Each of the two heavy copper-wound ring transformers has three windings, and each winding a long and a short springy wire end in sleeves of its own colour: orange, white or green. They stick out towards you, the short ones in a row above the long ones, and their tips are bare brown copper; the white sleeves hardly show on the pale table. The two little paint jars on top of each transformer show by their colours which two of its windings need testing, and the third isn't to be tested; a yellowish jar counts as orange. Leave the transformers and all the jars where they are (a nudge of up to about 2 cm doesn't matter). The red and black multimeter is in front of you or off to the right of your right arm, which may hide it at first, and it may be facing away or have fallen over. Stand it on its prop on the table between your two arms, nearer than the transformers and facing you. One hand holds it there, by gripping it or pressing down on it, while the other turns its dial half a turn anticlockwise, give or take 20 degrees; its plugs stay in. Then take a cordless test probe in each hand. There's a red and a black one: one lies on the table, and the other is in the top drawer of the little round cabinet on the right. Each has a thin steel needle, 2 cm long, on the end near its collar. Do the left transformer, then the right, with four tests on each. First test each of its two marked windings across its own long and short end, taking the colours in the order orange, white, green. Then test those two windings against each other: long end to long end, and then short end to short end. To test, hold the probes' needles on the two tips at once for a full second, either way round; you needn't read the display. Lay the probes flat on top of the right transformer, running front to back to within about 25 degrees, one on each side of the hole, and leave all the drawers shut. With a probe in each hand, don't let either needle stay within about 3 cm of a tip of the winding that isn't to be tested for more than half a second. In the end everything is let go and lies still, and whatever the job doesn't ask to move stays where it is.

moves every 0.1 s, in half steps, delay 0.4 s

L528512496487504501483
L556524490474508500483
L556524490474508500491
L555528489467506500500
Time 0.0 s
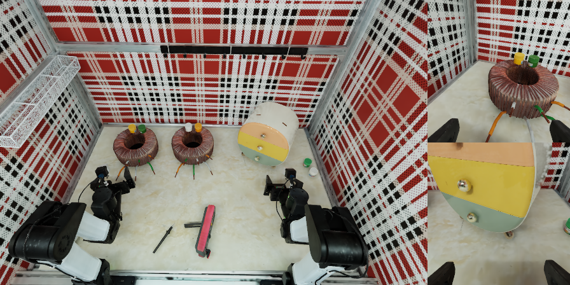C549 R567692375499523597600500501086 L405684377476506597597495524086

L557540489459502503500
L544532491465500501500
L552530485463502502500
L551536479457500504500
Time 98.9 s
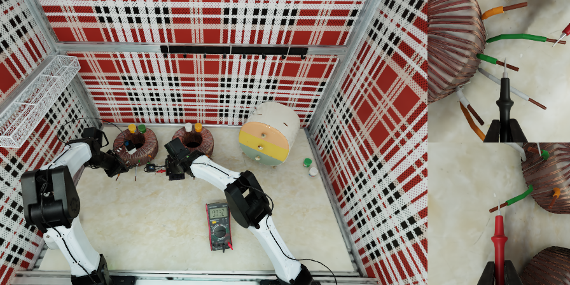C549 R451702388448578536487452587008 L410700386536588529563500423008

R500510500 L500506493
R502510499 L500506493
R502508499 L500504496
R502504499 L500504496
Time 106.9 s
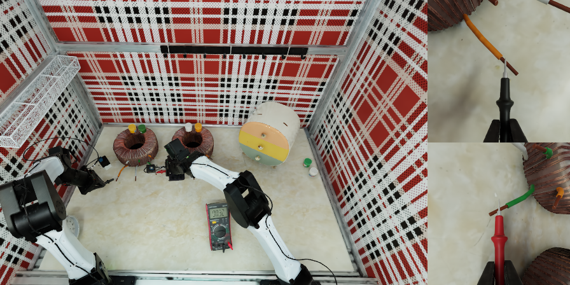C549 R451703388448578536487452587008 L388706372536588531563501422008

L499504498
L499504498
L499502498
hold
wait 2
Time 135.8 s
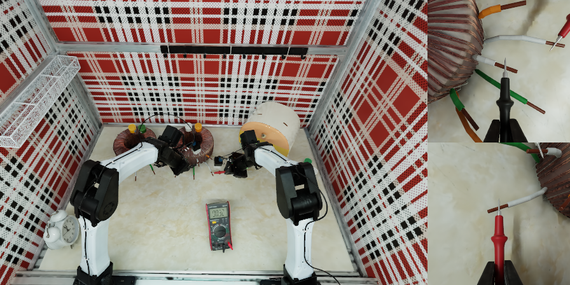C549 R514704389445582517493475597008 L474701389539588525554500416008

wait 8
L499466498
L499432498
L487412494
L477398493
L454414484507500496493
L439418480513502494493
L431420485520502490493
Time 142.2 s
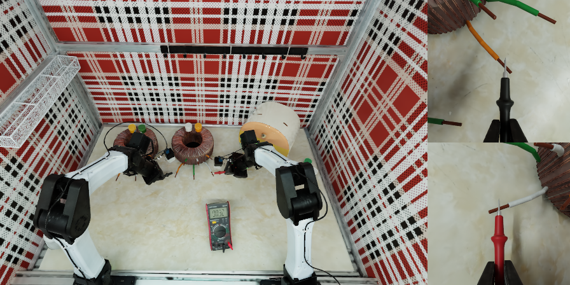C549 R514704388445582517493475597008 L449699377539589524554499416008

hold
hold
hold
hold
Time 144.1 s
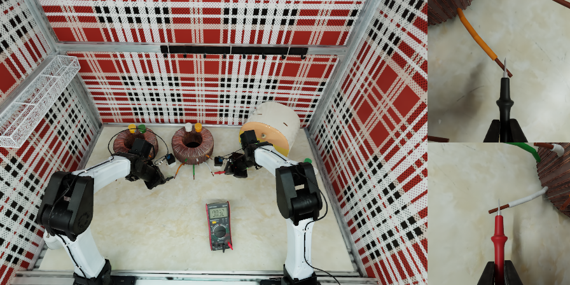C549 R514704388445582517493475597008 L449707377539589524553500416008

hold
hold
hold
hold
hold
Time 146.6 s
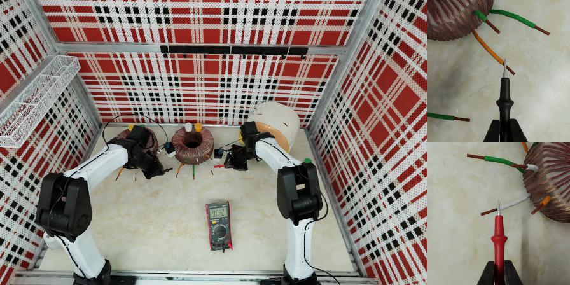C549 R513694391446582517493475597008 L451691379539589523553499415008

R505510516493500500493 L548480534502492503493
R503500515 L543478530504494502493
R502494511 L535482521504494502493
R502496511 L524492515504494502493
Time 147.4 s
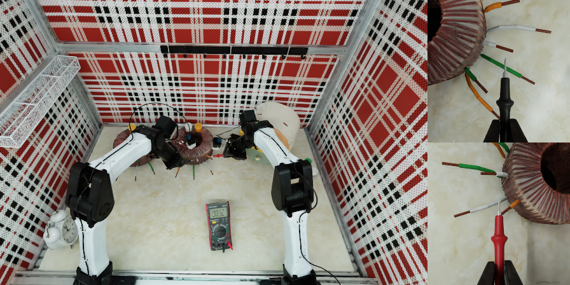C549 R512689400446582518493474596008 L468690387536591519552497415008

R499500510 L522494519509498499493
R500498507 L520490520511498498493
L518484521511496498493
L516480521511496498493
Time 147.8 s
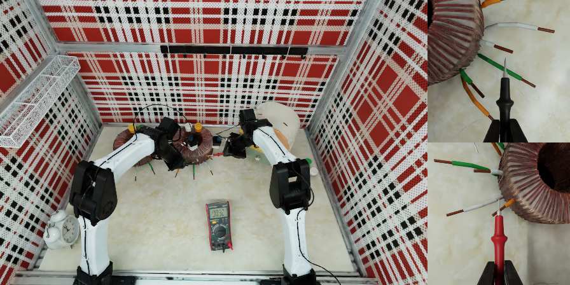C549 R512690402446582518493475596008 L469693386534592518553496415008

R501496497 L516480521511496498493
R502496499 L515480519511498498493
L515480519511498498493
L512482516511498498493
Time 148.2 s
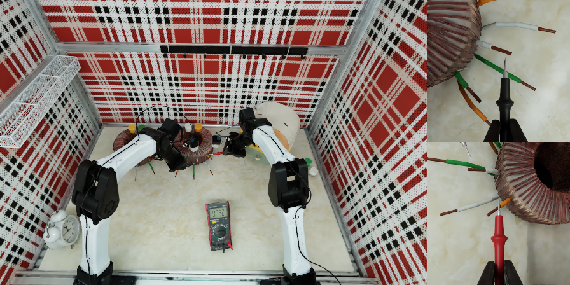C549 R512690404446582518493475596008 L470695386534593517553496415008

L508488512509498499493
L503494508
L499494503
L499496498
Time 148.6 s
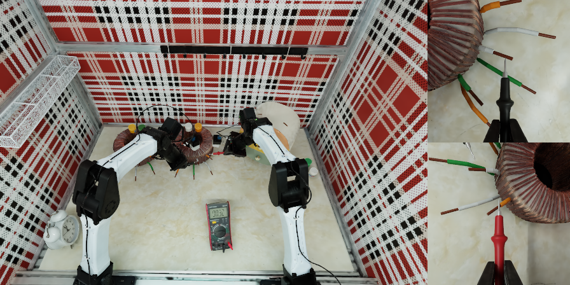C549 R513690404445582517493475597008 L471694388534592519554498416008

L499496498
L499496498
L500496496
L501496497
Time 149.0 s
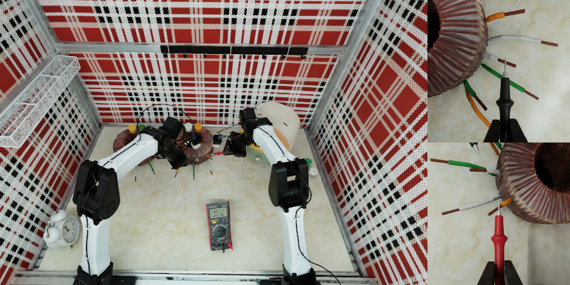C549 R513690404445582517493475597008 L472693389534591522555500416008

L498496497
L498498497
L501498497
L501496497
L499498498
L499498498
L499498498
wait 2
R501504502 L502500496
R505508504 L507504496
R505520504 L507514496
R505528504 L508520497
R505532504 L504520500
R504536500 L502518503
R504534500 L503514508
R504532500 L503516508
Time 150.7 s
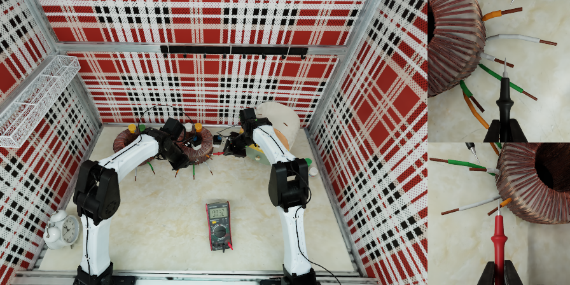C549 R513691404445582517493475597008 L473694388534592521554500416008

R503528501 L502516506
R504528502 L500520504
R504528500 L502520503
R504524500 L501514502
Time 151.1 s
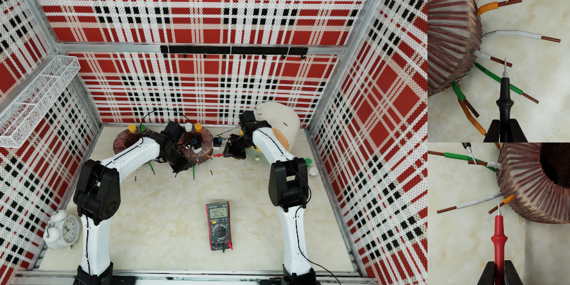C549 R513694404445582517493475597008 L473697388534592521554500416008

R503518498 L500512500
R504514500 L499512498
R505514497 L498512497
R505514497 L498512497
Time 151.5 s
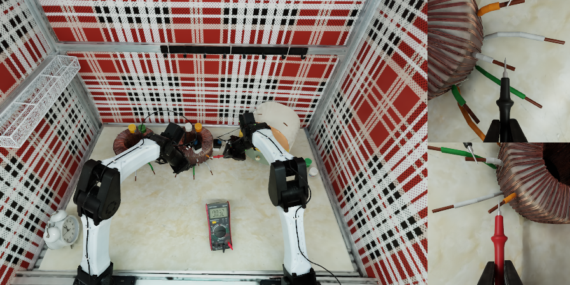C549 R513697404445582517493475596008 L473699389535591523554501416008

R505512497 L498512497
R505508497 L498512497
R505508497 L498510497
R504506495 L496510498
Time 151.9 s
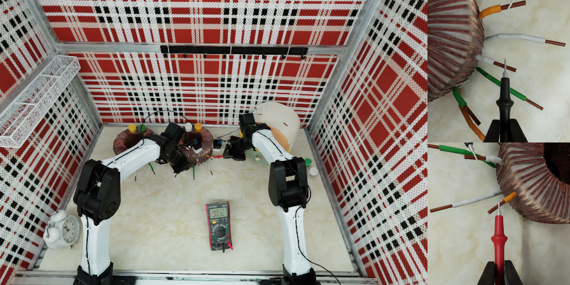C549 R513697404445581517493474596008 L474699389535591523554501416008

R502506496 L496510498
R503504498 L496510498
R503502498 L496508498
R503502498 L499508498
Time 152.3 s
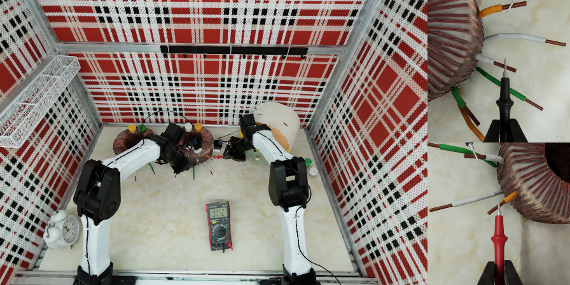C549 R513698404444581517493474596008 L474699389535591523554501416008

R503502498 L497508499
R503502498 L497508499
R503502498 L499506498
L499506498
L499506498
L499506498
L499506498
L499504498
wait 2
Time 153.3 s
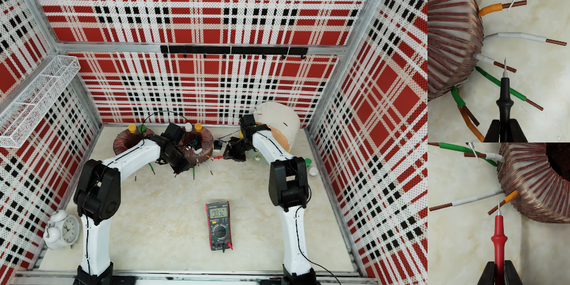C549 R513698404444581517493474596008 L474700389535591523554500416008

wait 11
R500474500 L500484500
R500450500 L500470500
R497432502499506503493 L499454503
R492426503500512507493 L499444503501498497493
R483436504497526514493 L500440504502496496493
R477438505494538520493 L503434508504494495493
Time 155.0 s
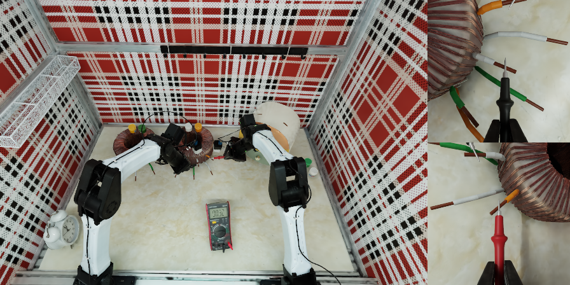C549 R514697404445582517493476597008 L473700389534591523554500416008

R473430513497548525493 L502432518506486491493
R469420522501552528493 L497432525509478487493
R462416529505554530493 L492438531510472486493
R458420534506554532493 L490436537512468485493
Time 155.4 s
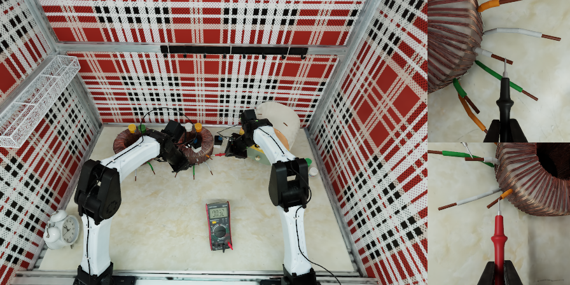C549 R515693404448584517499480598008 L472696387532593520555499417008

R457428537504556533493 L484430549515466483493
R459432540504556533493 L480426558517464482493
R460434545506556532493 L477426565520464483493
R460432545506556532493 L479428571521464482493
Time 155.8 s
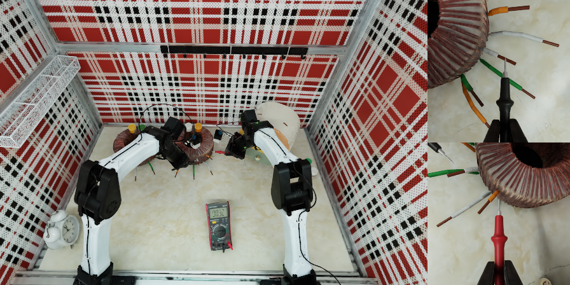C549 R514690404448582524525487596008 L472693388531593521562497421008

R459432548509556532493 L479436575521464482493
R459432550509556532493 L480442580521464482493
R460436552509556532493 L480452584520464483493
R458438553509556532493 L480458587520464483493
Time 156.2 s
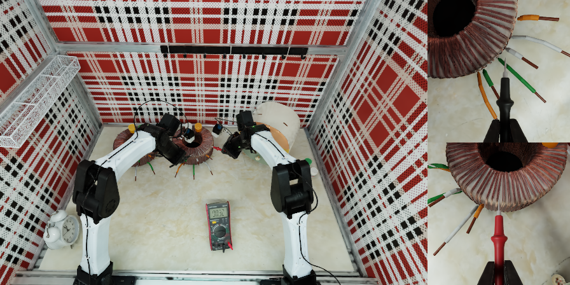C549 R511690407451580533550495586008 L468690393530592526574495433008

R457448556509558532493 L481462588520464483493
R457456559509558532493 L481462588521464484493
R455464562507558533493 L483462592521464484493
R454472565507556533493 L484464593521464484493
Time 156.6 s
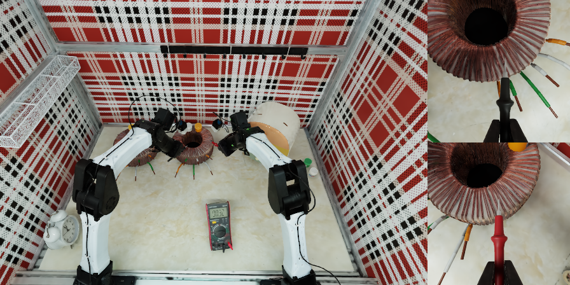C549 R508690412456579543572502570008 L464688401528590533584494446008

R452474566507556533493 L489468595521464484493
R452474566507556533493 L491470594521464484493
R453472564509554532493 L497472588521466484493
R457470556509550530493 L501470580522470486493
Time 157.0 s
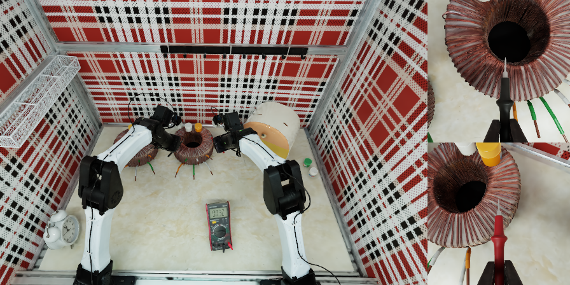C549 R504690416464577552588510547008 L461690410525589539591491461008

R463472545507542526493 L500466571520474487493
R471468533510530522493 L501458557521480489493
R473470529509524521493 L502456551520484490493
R474470526507522519493 L503458546520486490493
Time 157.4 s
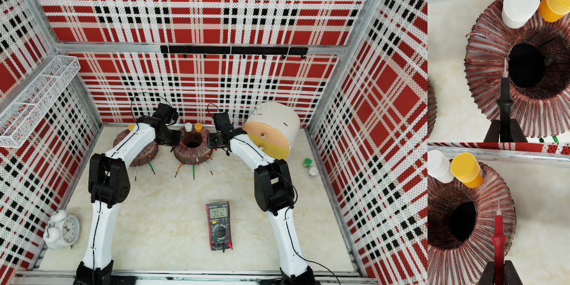C549 R500693423472576559596518523008 L460694420521587544596489475008

R469470529509520518493 L505460549520486490493
R466474524508518516493 L505464544518486491493
R468476521508516516493 L508462545518488491493
R468476521508516516493 L509460544519488493493
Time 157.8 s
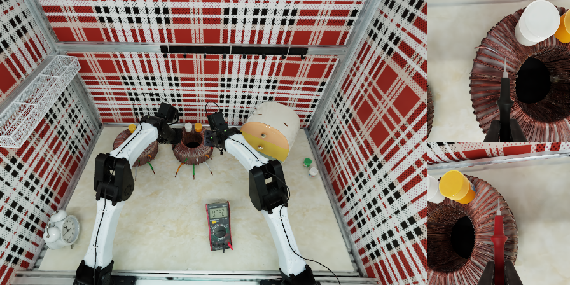C549 R498694427477575562597523508008 L460695425519586547598487484008

R471474521510514515493 L507460541517490494493
R472470520511510514493 L504460533516492495493
R475470516510506512493 L502458525515494493493
R476468515512504511493 L501458521513496494493
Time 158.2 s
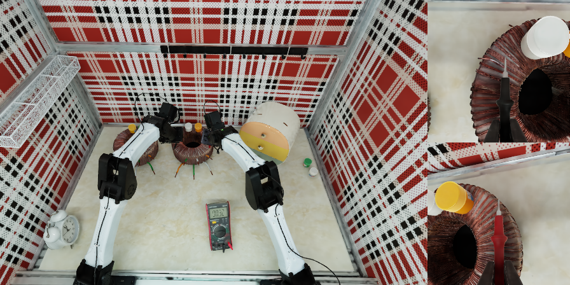C549 R496695429481576562597526499008 L460697429517585549598486489008

R476466515513502513493 L503458519513496494493
R476466515512502511493 L503458519514498496493
R475466513512500511493 L504462517514498496493
R475466513512500511493 L503470515511500495493
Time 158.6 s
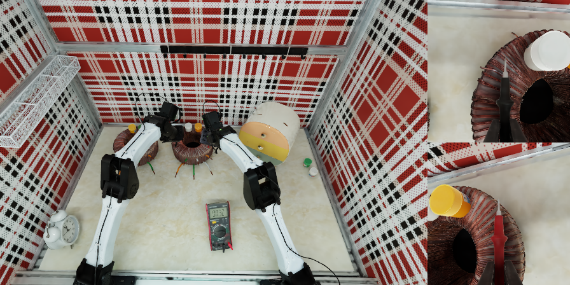C549 R496696429483576562596527494008 L460697431516585551599486492008

R480472513511500510493 L503472512509500496493
R488478510509500506493 L502476506508500497493
R494482509508500505493 L502478503
R499486506 L501480502
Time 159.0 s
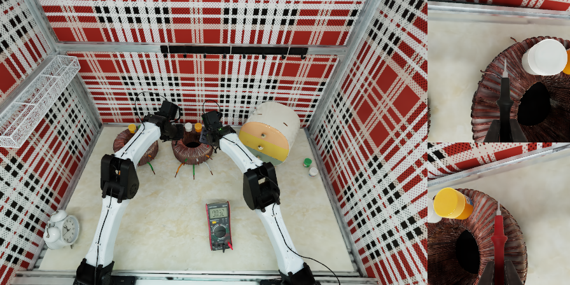C549 R495695430482575563596528493008 L460696432516583553599485493008

R501492502 L501484497
R502496499 L500486496
R502498496 L500490496
R504500495 L499496498
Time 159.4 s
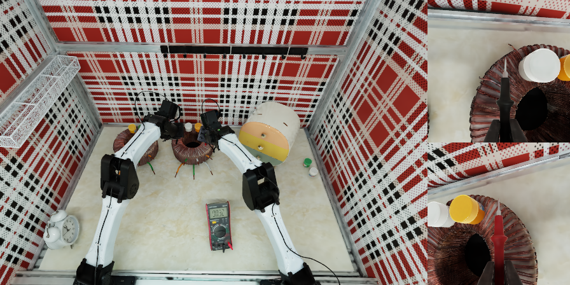C549 R493693431480572567595531494008 L461694434517581555598484493008

R504500495
R502498496 L499506498
R502488499 L499506498
R500486500 L499506498
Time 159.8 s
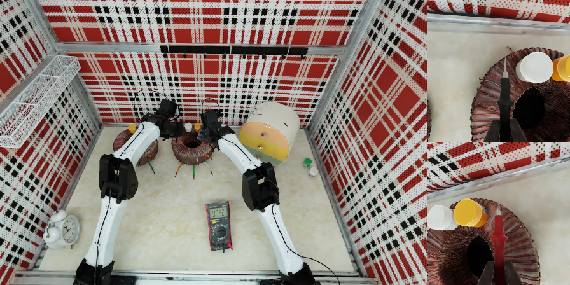C549 R493692432480571568595532495008 L461692434518581557598484492008

R500486500 L502506499
R500486500 L502504499
R500490500
R500494500
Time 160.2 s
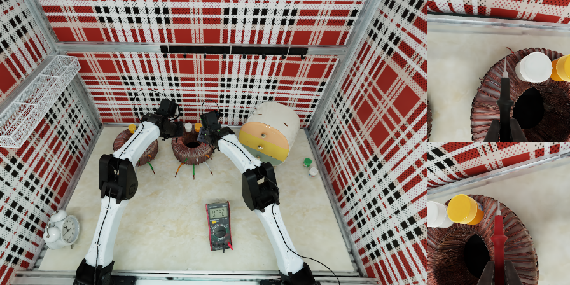C549 R493694431480572567595531494008 L461692434518581557598484492008

hold
hold
hold
R502512499 L498514501
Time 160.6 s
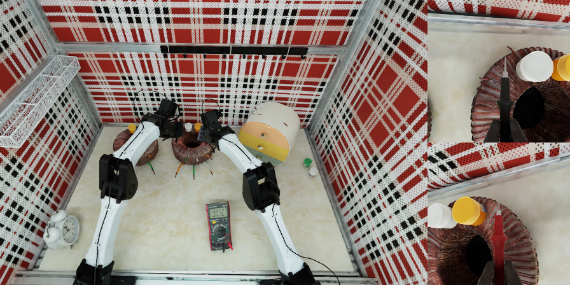C549 R493692431480571567595532495008 L461692434518581556598484492008

R502522499 L497524499
R502528499 L497530499
R501528502 L500524500
R499522506504500500493 L502504506
R499518506 L504498509506500498493
R499514506 L503496508506500498493
R499512506 L503500505
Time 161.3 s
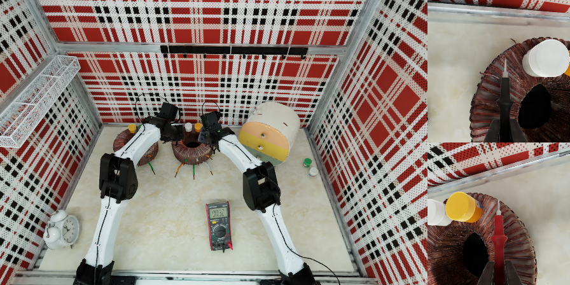C549 R493695430480572566595531494008 L460698432517583554599485493008

R499514506 L499506503
R499514503 L499504503
R501512502 L499504503
R501512502 L501504502
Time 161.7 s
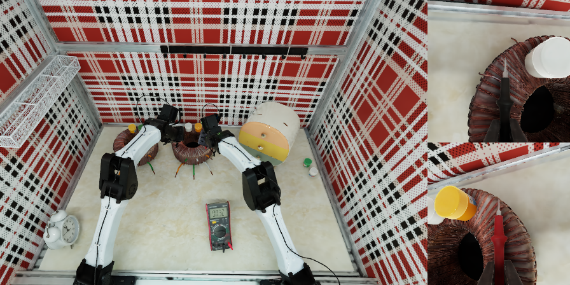C549 R493698430480572567595531494008 L461699433517582555599484493008

R502512499
R502512499
R502512499 L500504500
R502512499
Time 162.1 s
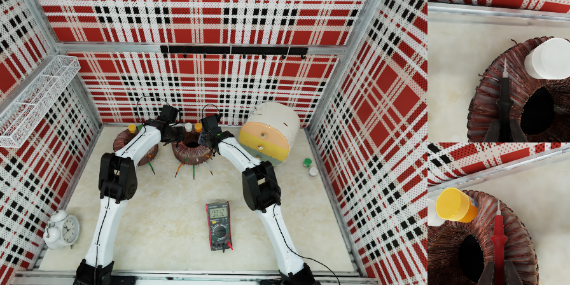C549 R493698431480571568595532495008 L461699433517581556598484492008

R502512499
R502510499 L499504498
R502510499 L499504498
R502510499 L499504498
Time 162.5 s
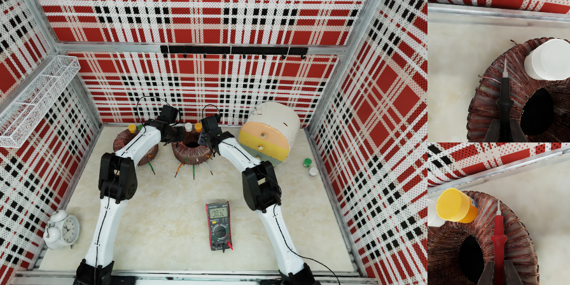C549 R493698431479570568594533495008 L461699433517581556598484492008

R501510497 L499504498
R501510497 L499504498
R499510498 L499504498
R499510498 L499502498
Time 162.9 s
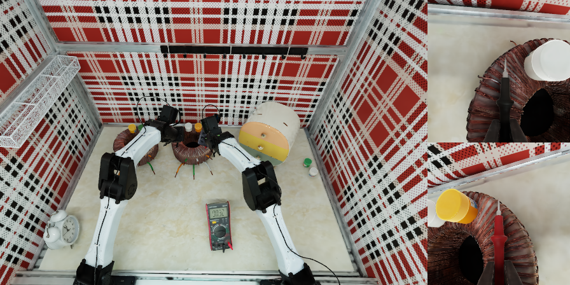C549 R493698431480570569595532495008 L461699434518581556598484492008

R499510498 L499504498
R499510498
R501504497497500499525 L499500498498500501524
R499496498497500499525 L499498498498500501524
R502494499497500499519 L499494498498500501519
R512498500 L496492498
R513492501 L496486498
R511486502 L494480499
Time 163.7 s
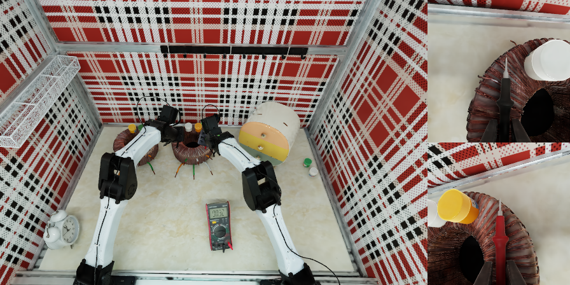C549 R492697431479569569595532496022 L461699433518581557598484492021

R509470503 L496466500
R509456506 L498450504
R507444493 L499444491
R508448476 L497450473
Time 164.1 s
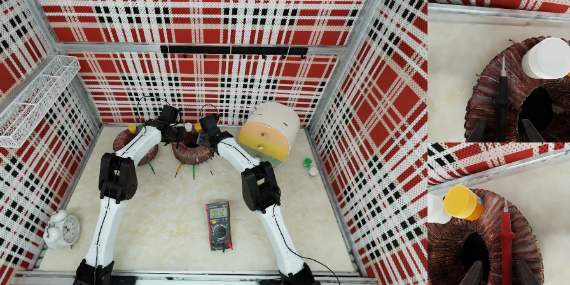C549 R492697430479571568595532496031 L461699433518581556598484492031

R512454452 L495460448
R507436444 L495448441
R496420450508502505500 L499436451505500497500
R493422474510502508500 L505440475511500495500
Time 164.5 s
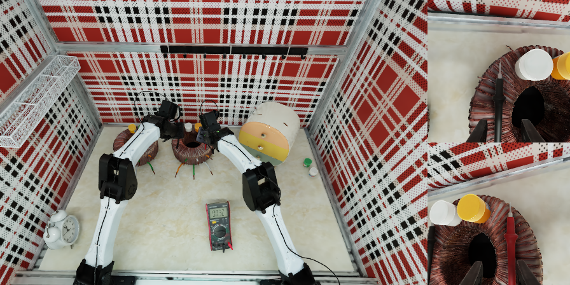C549 R492693429480572567595531495031 L461693432517581556598484492031

R495436482511504510500 L509454485511500495500
R501452483508504509500 L507468486508500497500
R503460479506506506500 L506472484505500497500
R497450485508504509500 L507466486507500496500
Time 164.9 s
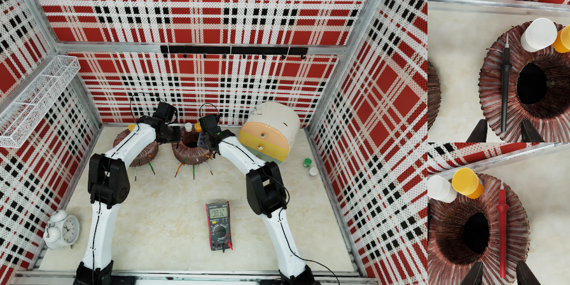C549 R493690421481574564596528496032 L458689423516584553599485493031

R495444489511504510500 L507460488509498496500
R496444491509504511500 L506460491509498496500
R499446491508504509500 L507462493509500496500
R498450489508504509500 L507464493509500496500
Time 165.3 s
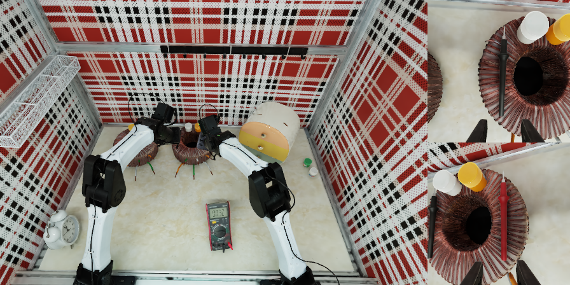C549 R493688417482574564596527496032 L459688419516584553599485493031

R499456491507504507500 L507470496507500496500
R498460497507504507500 L507472500507500496500
R498460501508504509500 L508472505508500497500
R499462503508504509500 L508474505508500497500
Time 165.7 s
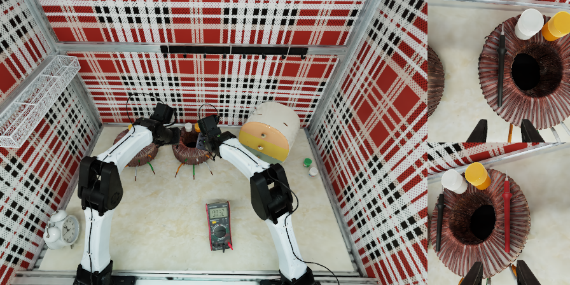C549 R493686415481574565596528496032 L459685417516583553599485493031

R499462503507504507500 L508474505508500497500
R499458506508504509500 L508474505507500496500
R499460506507504507500 L506476506507500496500
R499468506506504506500 L503482505505500497500
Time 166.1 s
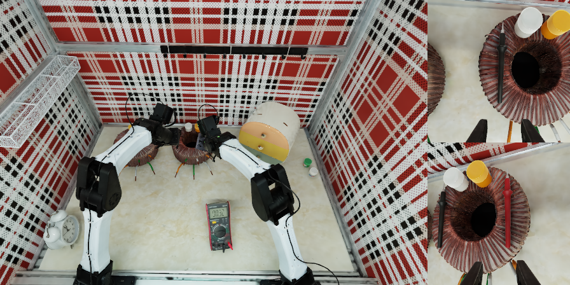C549 R493685413481574565596528496032 L458685416516583553599485493031

R498484504 L503488505
R498494504 L502494503
R497496502
R497496502
